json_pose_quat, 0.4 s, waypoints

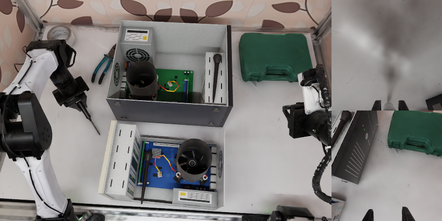R 267 -297 258, 68 12 -72, 17 -99 -1, 29. L 373 306 57, -21 -14 -97, 58 -82 0, 17. Camera -3 1 857, 41 2 -91, 0 -100 -2
{"right": {"position": [0.267, -0.297, 0.258], "rotation": [0.034, -0.924, -0.076, -0.372], "gripper": 0.029}, "left": {"position": [0.373, 0.306, 0.057], "rotation": [0.036, 0.946, 0.300, -0.122], "gripper": 0.017}}

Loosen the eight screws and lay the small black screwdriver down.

{"right": {"rotation": [0.035, -0.925, -0.075, -0.371]}, "left": {"position": [0.366, 0.305, 0.024], "rotation": [0.046, 0.942, 0.297, -0.149], "gripper": 0.000}}
